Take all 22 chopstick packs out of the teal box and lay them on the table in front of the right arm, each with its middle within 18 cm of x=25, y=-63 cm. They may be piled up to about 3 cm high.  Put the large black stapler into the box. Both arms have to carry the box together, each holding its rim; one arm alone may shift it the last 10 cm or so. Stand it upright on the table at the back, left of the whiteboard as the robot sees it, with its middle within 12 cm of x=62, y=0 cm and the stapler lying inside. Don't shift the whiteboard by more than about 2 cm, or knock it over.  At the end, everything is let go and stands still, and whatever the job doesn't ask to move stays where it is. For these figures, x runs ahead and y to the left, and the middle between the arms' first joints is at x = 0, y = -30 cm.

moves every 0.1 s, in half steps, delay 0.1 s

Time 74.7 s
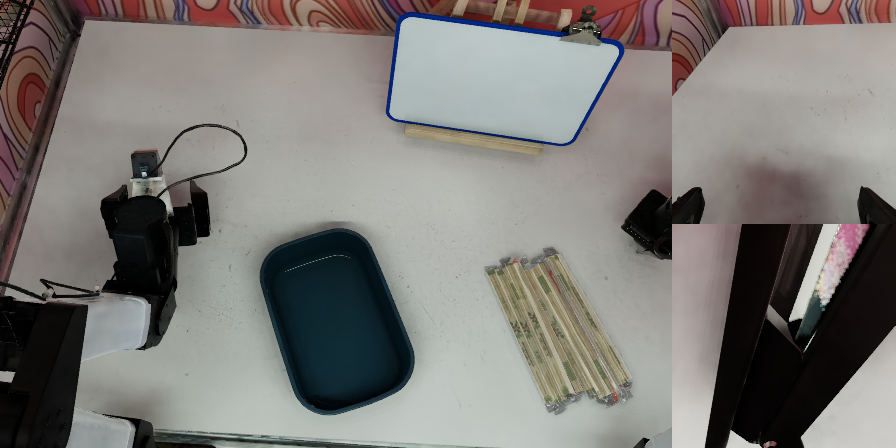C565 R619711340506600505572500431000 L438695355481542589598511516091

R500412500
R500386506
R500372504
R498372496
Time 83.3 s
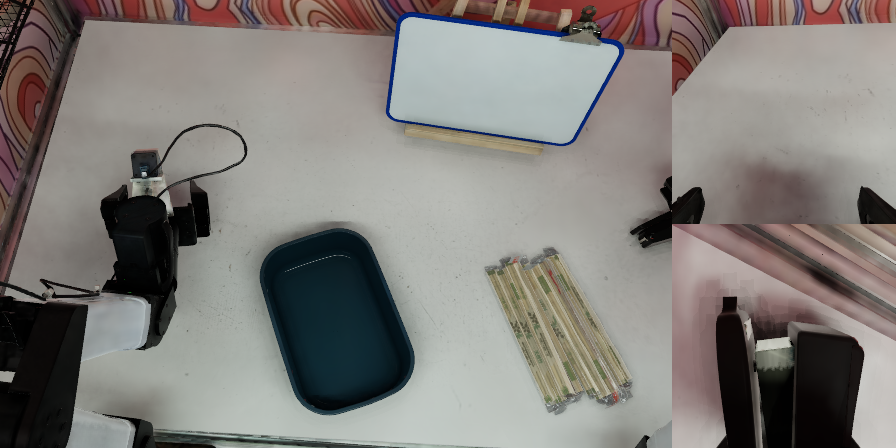C565 R638710350522597504540495409048 L438695355481542589598511516091

R496362526516500497490
R496348538524500493490
R498376540526500492490
R500412536524500495490
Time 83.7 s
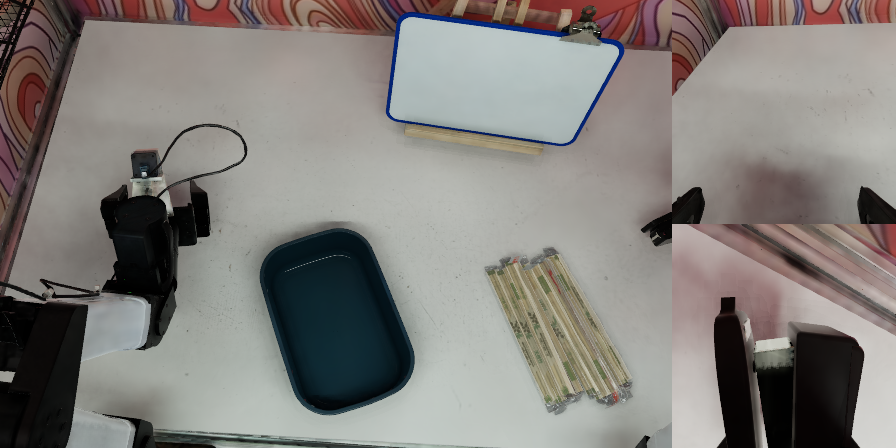C565 R636698348520598500540491409048 L438695355481542589598511516091

R502442534522500495490
R506454538522500495490
R507454544524500495490
R509454546524500495490
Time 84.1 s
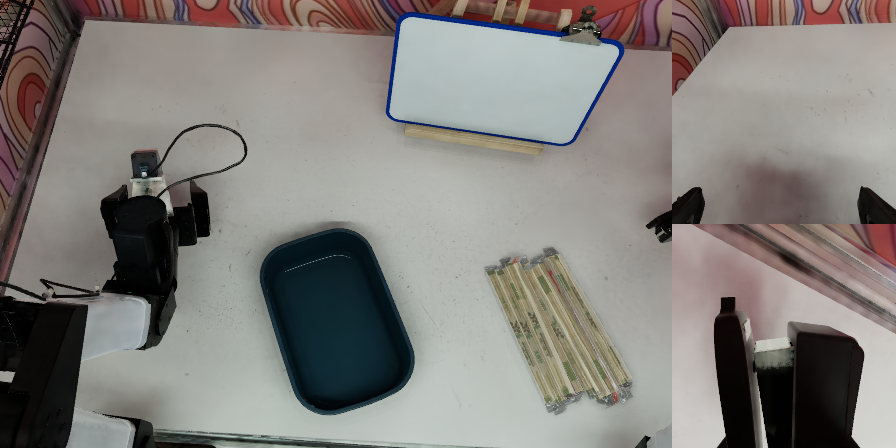C565 R635695347520598499540491409048 L438695355481542589598511516091

R509456544524500495490
R506464536520498495490
R501478522514498497490
R499490514508498500490
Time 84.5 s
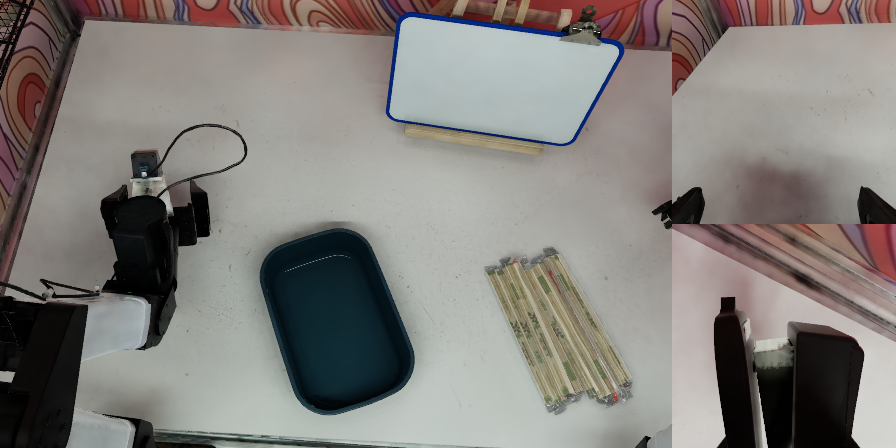C565 R637690351523597506540497408048 L438695355481542589598511516091

R498500508
R498504504
R498504502
R498504500
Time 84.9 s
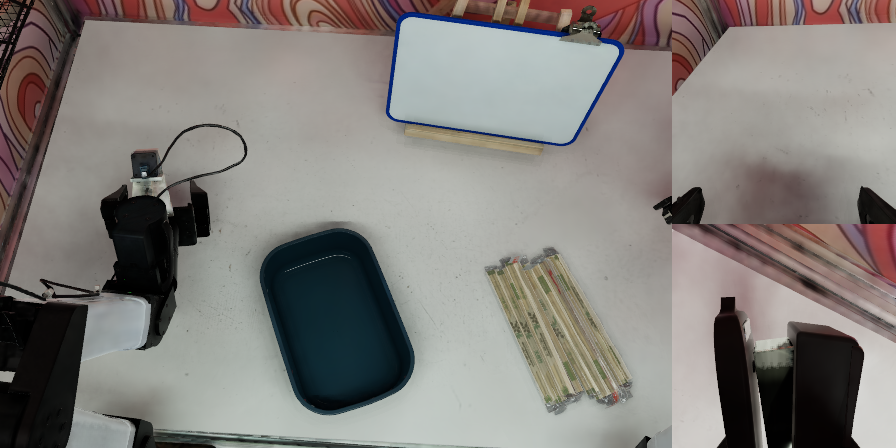C565 R636689352523597509540499408048 L438695355481542589598511516091

R500504500
R500504500
R500504500
R500504500
R500504498
R500504498
R500504498
R482504493498494500490
R461504486498488500490
R434502476498480500490
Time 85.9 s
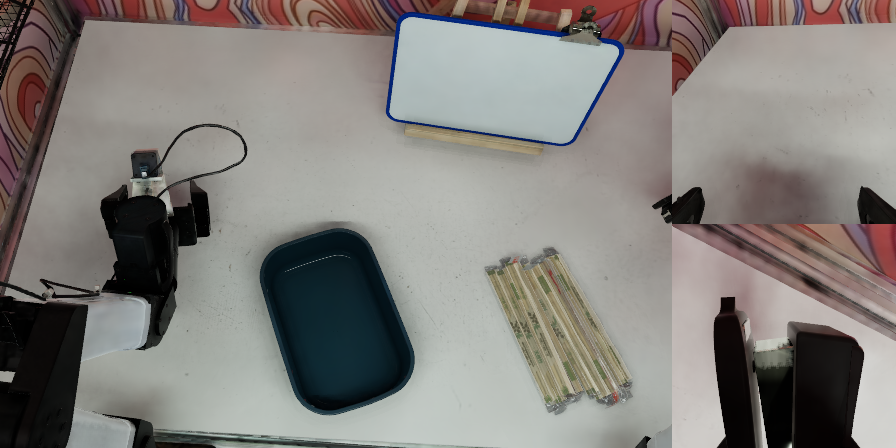C565 R636689352523597509541499409048 L438695355481542589598511516091

R418496465498476500490
R414488465502474500490
R416486469504474500490
R418492467502474500490
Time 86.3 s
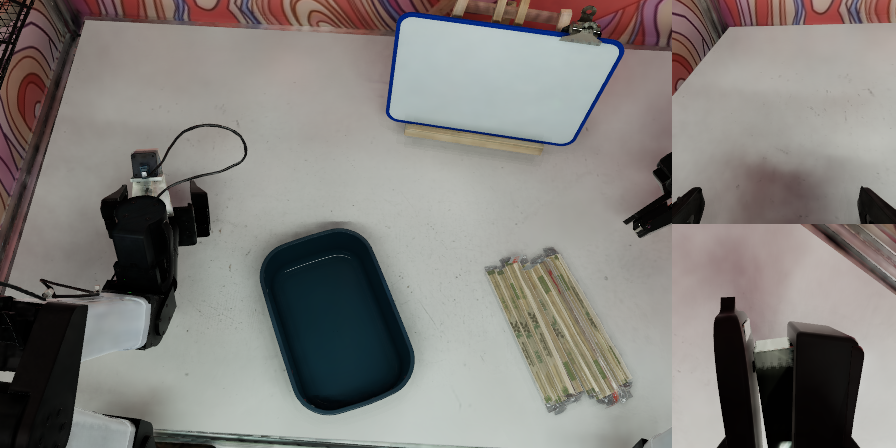C565 R623689348521597511552498415048 L438695355481542589598511516091

R418498467500474500490
R416500465500472500490
R416500463500472500490
R418500463500474500490
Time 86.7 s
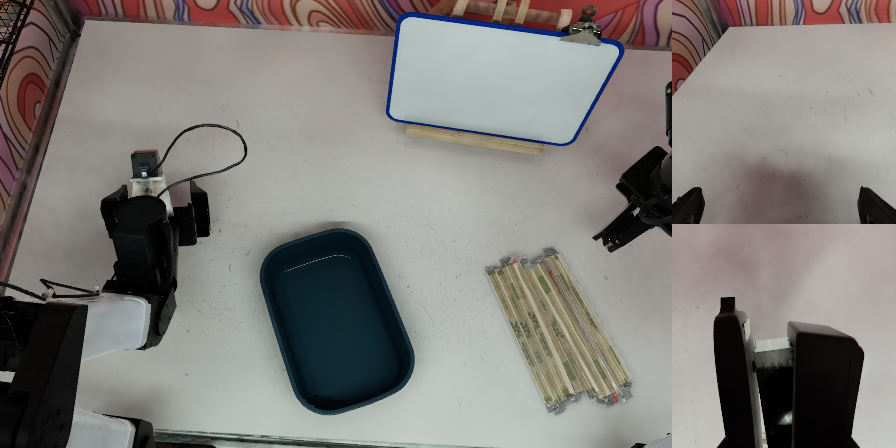C565 R608688344519597515564499423048 L438695355481542589598511516091

R420500463500474500490
R420502463500474500490
R419504461498476500490
R420506463498476500490
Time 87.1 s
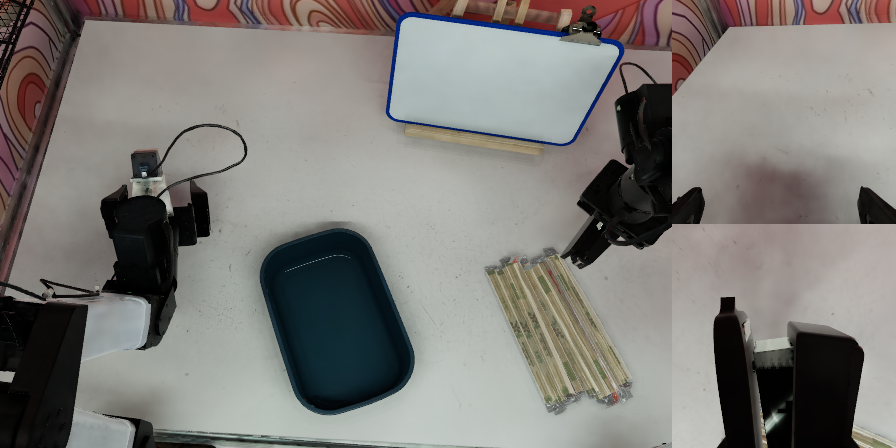C565 R594687339516597518575500434048 L438695355481542589598511516091

R422506463498476498490
R421508459498478498490
R423508459498480498490
R425506459498480498490
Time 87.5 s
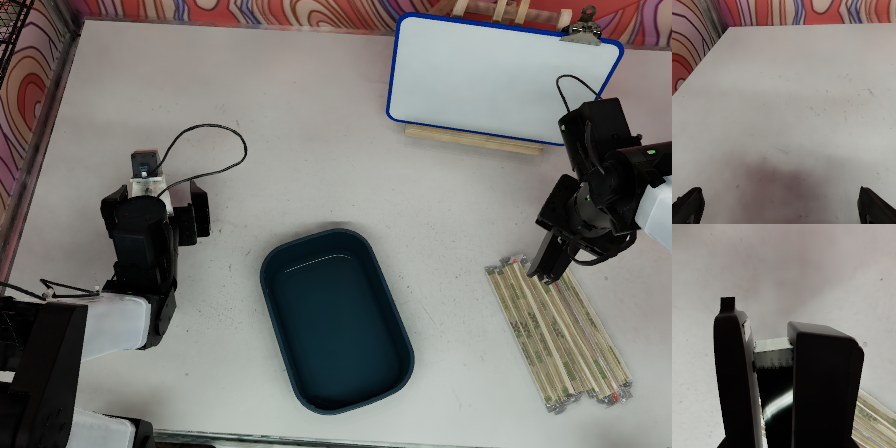C565 R579687335513597521585500448048 L438695355481542589598511516091

R429506460498480498490
R431508458498480498490
R431508456498482496490
R431508458498482496490
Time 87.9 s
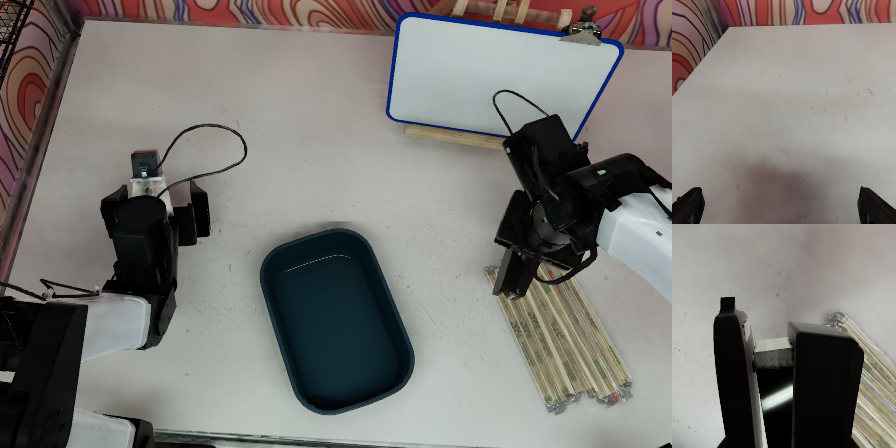C565 R565687331509597523592501461048 L438695355481542589598511516091

R431508460498482496490
R434508462498482496490
R434508464498482494490
R430508468498480494490
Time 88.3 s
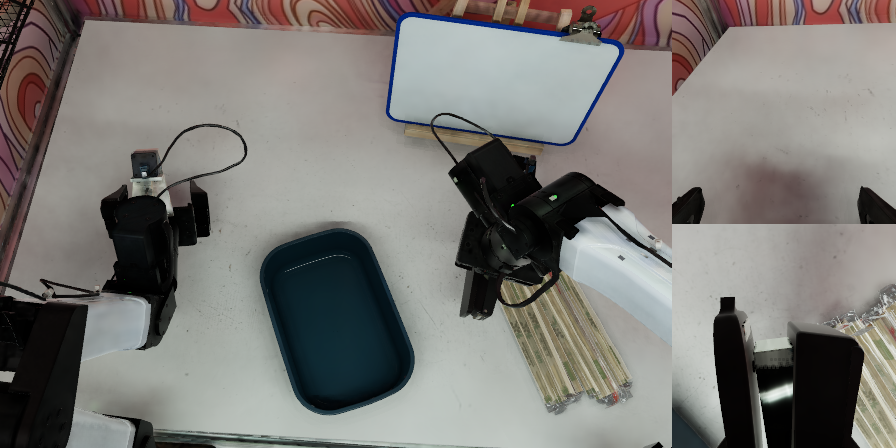C565 R551686324505597524597501475048 L438695355481542589598511516091

R428508472498480494490
R430512472498480492490
R430512472498480492490
R430512472498480492490
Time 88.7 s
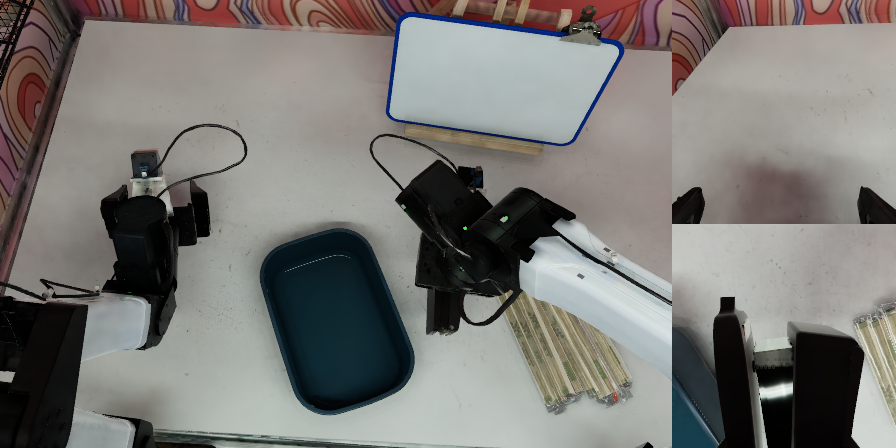C565 R537686320500597525599502489048 L438695355481542589598511516091

R430512472500480492490
R432514472500480492490
R432514472500480492490
R430514474500480492490
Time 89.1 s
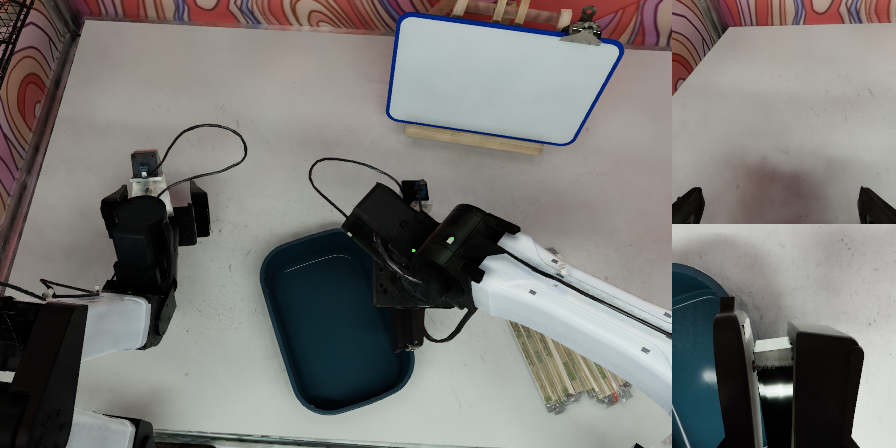C565 R523686315497597525600503504048 L438695355481542589598511516091

R430514474500480492490
R430516474499478490490
R430518472499478490490
R449544479499480490490
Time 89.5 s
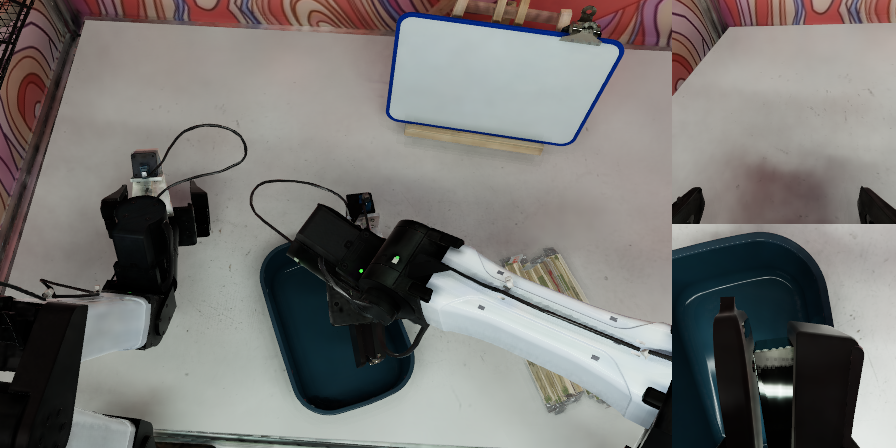C565 R509686310493597525599503516048 L438695355481542589598511516091

R465568484497484490490
R490592493497492490490
R502608498499496490490
R508612498498498492490
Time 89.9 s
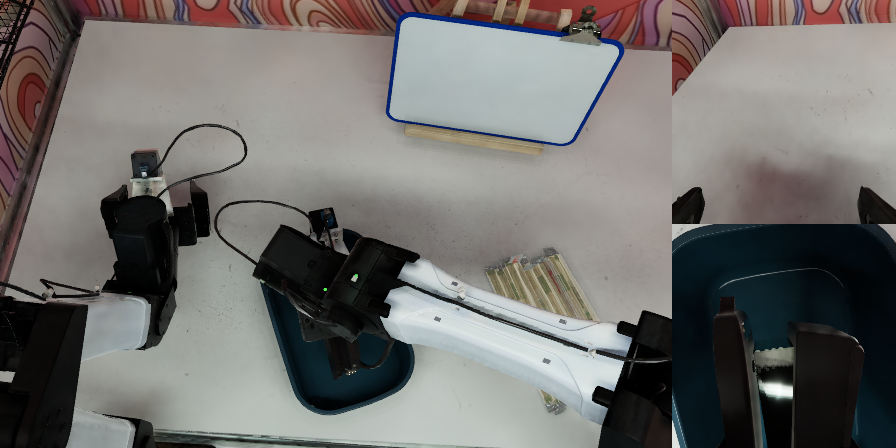C565 R502692308492597525597502523048 L438695355481542589598511516091

R506606500500498494490
R500584502 L509494491496500498500
R500566502 L521490483492500495500
R502546502502498496525 L530482474488500493493
